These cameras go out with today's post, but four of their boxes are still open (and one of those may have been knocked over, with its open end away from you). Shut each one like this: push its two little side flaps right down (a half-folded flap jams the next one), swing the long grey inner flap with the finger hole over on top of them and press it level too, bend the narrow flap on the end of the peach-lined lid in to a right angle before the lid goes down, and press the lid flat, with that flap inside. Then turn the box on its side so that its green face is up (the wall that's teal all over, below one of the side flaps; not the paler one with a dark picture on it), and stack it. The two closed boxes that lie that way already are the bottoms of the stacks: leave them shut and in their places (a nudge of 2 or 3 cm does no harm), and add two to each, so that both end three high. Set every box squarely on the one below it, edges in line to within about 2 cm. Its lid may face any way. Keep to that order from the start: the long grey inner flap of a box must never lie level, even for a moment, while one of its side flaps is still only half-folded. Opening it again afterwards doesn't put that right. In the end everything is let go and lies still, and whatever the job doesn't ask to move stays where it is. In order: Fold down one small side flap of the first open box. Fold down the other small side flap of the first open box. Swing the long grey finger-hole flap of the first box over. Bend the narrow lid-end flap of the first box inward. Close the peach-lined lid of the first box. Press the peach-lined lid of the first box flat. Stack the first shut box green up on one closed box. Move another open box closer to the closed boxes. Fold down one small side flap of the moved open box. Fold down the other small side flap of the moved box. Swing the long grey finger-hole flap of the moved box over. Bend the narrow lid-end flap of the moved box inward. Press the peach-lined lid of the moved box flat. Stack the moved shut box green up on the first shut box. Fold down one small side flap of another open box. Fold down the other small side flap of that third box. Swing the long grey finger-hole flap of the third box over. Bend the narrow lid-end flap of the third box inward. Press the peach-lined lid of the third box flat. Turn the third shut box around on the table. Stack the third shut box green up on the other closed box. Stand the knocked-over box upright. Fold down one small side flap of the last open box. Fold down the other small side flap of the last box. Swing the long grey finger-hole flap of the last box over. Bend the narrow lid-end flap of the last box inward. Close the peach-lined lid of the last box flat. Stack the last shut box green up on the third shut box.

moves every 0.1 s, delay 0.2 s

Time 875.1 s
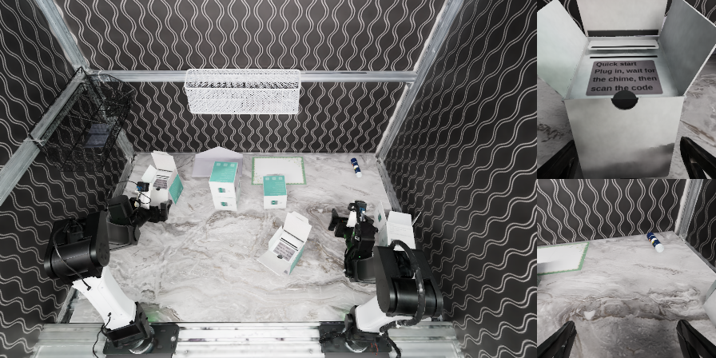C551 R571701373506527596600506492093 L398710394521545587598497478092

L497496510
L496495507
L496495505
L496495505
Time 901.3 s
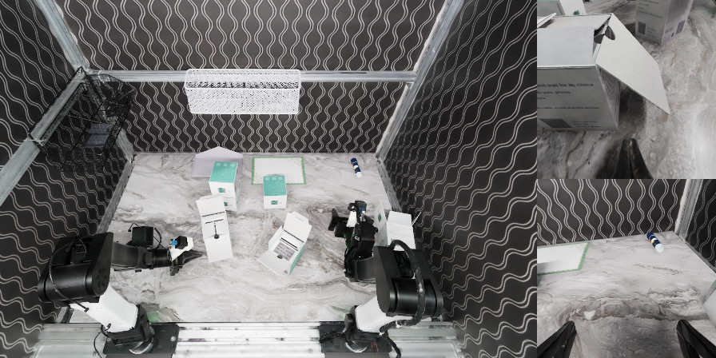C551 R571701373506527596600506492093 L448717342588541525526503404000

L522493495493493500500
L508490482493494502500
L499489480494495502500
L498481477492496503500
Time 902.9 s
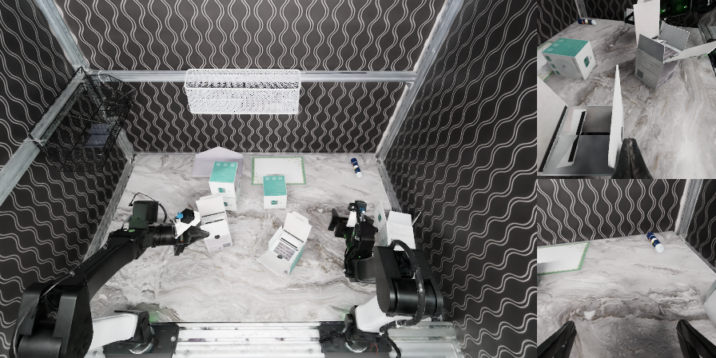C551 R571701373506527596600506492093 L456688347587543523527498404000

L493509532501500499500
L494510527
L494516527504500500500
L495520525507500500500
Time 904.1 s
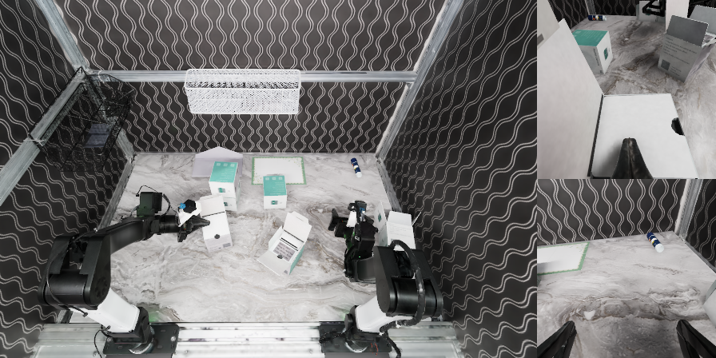C551 R571701373506527596600506492093 L454697361588542525526502404000

L500472491491498500500
L501449492492497500500
L504444497492493499500
L506453498490489498500
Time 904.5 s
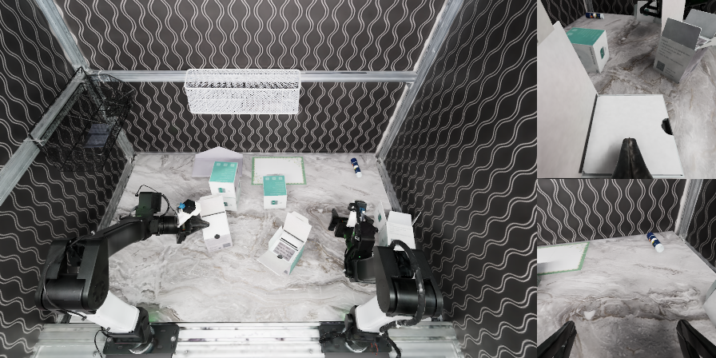C551 R571701373506527596600506492093 L454694359588542523527498404000

L507467498484486498500
L506470503481484498500
L510461521483481496500
L514449537485479495500
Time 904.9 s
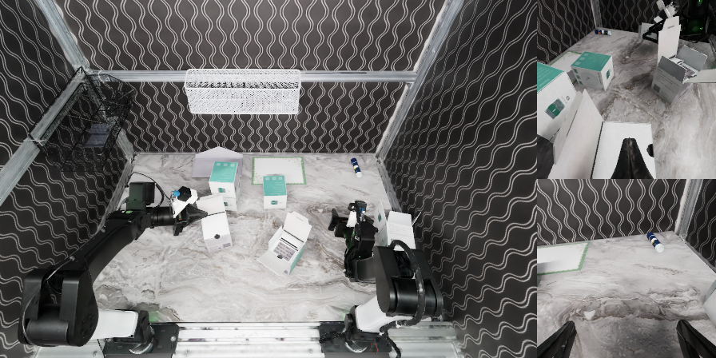C551 R571701373506527596600506492093 L456678358587540528533493406000

L514465547489482496500
L511485554492485497500
L505507546493488499500
L505511541494490500500
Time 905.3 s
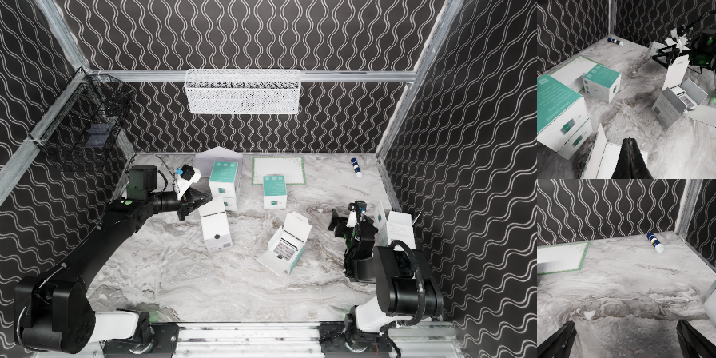C551 R571701373506527596600506492093 L460664365585539535545482412000

L506499538498491499500
L504501528505494500500
L500512515510497502500
L500512501517498504500
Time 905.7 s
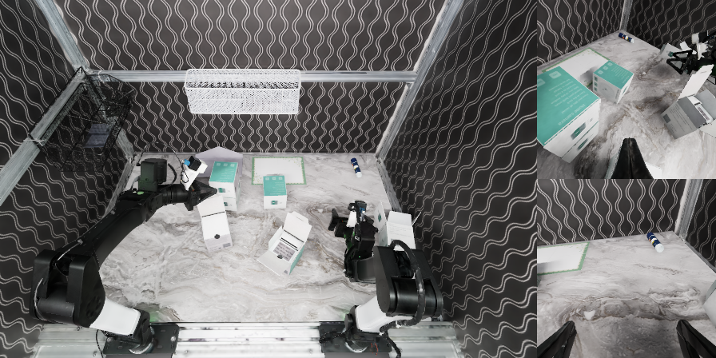C551 R571701373506527596600506492093 L462669375583542538551474418000

L501508492523498506500
L503499490530497507500
L504492493536497507500
L502497500530497506500
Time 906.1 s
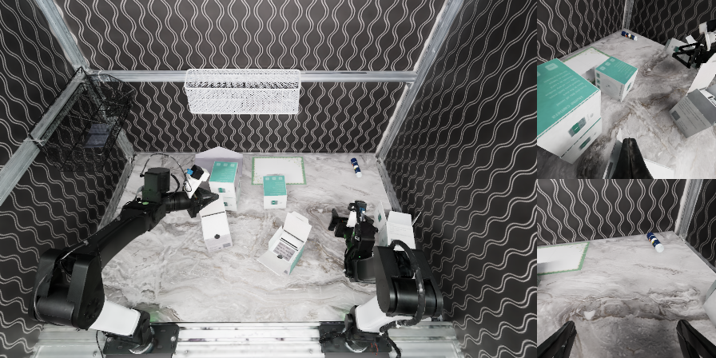C551 R571701373506527596600506492093 L462676372581541542551483416000

L500503505523497505500
L498504509512496503500
L498506508503496502500
L498504506498496502500
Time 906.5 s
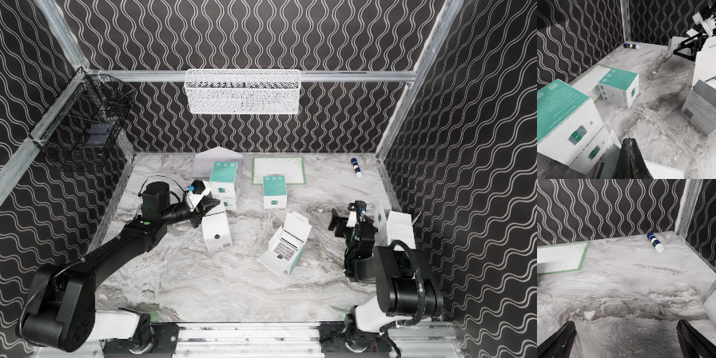C551 R571701373506527596600506492093 L464675368581532550550507414000

L498502505496497503500
L495490502493498505500
L492478498490500508500
L478481494487503512500
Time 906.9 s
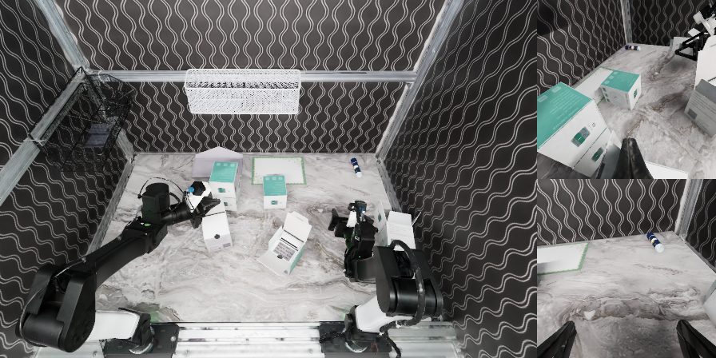C551 R571701373506527596600506492093 L464675368580532550550508414000

L468489491486506514500
L469504490485506512500
L474515487484507512500
L479518487485508512500
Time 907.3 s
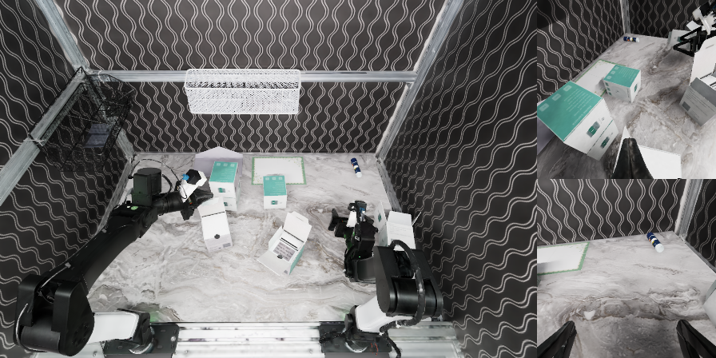C551 R571701373506527596600506492093 L458667368578543546548507413000

L479513491487507512500
L482508493491505509500
L487505497494504507500
L490505501496502505500
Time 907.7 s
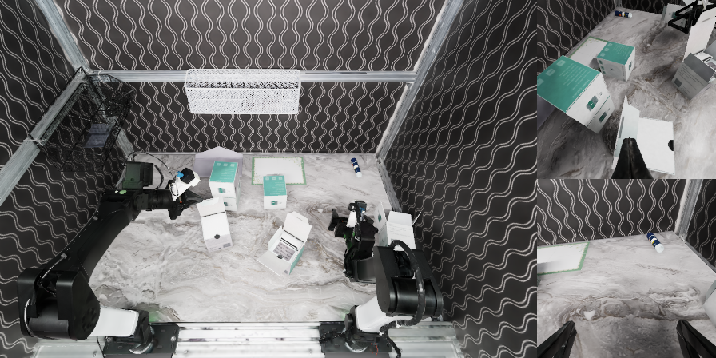C551 R571701373506527596600506492093 L451670366575556536543501410000

L491502506497500504500
L491500509499499504500
L490499511499498504500
L489500512499498504500
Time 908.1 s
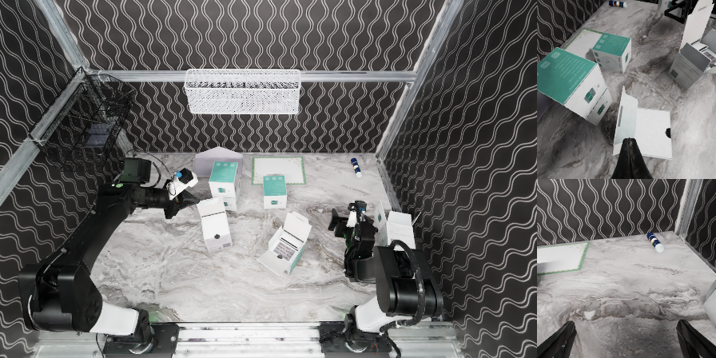C551 R571701373506527596600506492093 L449671365573560532540500408000

L490501511499498504500
L492503509499498503500
L494503507499498503500
L494503506499498503500
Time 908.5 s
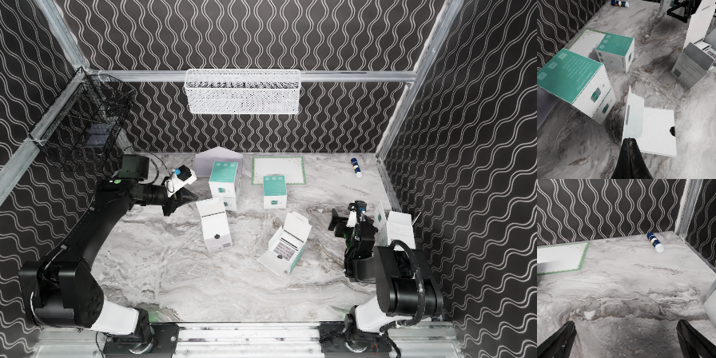C551 R571701373506527596600506492093 L448670367573561532540502408000

L494503506498498503500
L494503506498498502500
L495502506
L496502503
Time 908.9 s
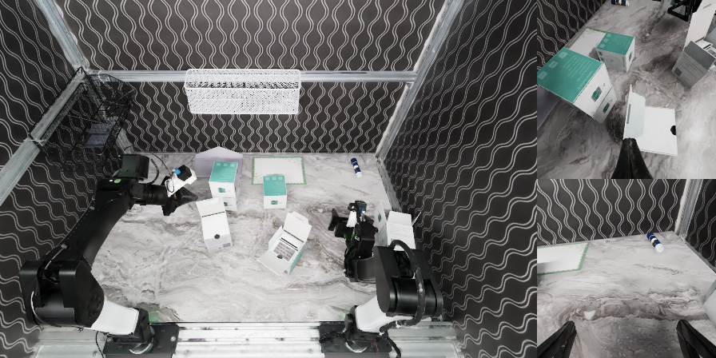C551 R571701373506527596600506492093 L447670368572561532540502408000

hold
hold
hold
hold
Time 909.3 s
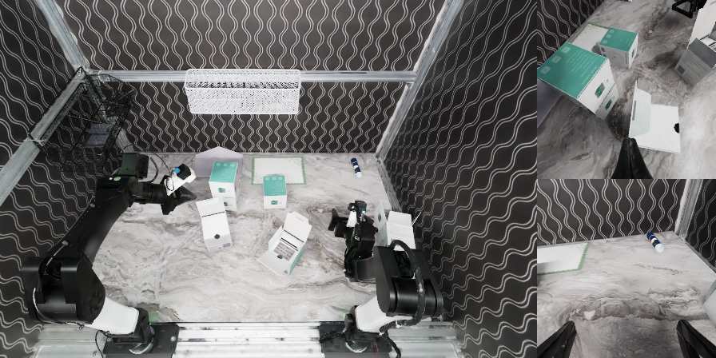C551 R571701373506527596600506492093 L446671369571563533541501409000

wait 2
L506506509496502508500
L511511518492503515500
L518522521490504519500
L525534512489506520500
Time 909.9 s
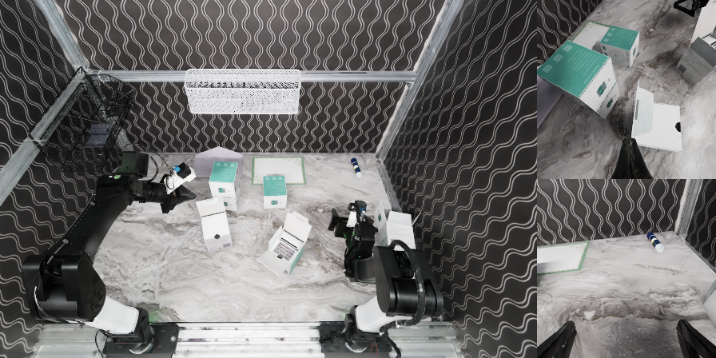C551 R571701373506527596600506492093 L446671371569565532541501409000

L521538503489505519500
L518526486494501511500
L516513472500498503500
L511504471502497499500
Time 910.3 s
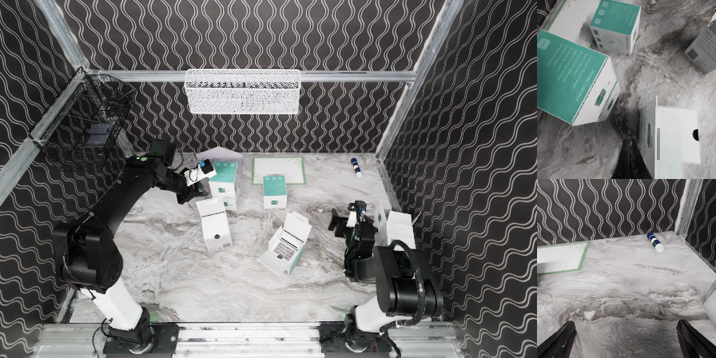C551 R571701373506527596600506492093 L454679377558579521535499406000

L510500469504497498500
L511500472505498498500
L511516470503499499500
L511526473
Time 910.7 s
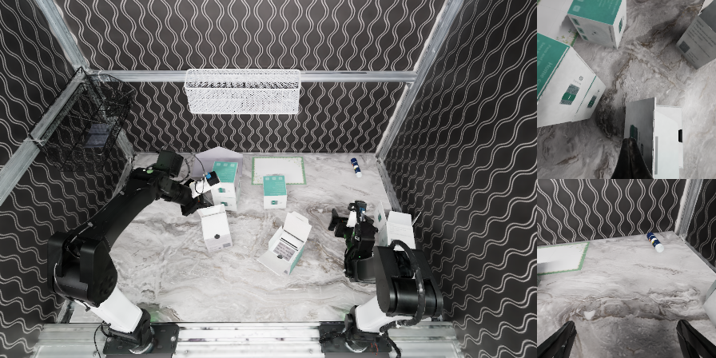C551 R571701373506527596600506492093 L457683368556580521535499406000

L509532484503499499500
L507535492503499499500
L505534497503499499500
L504534499502499499500
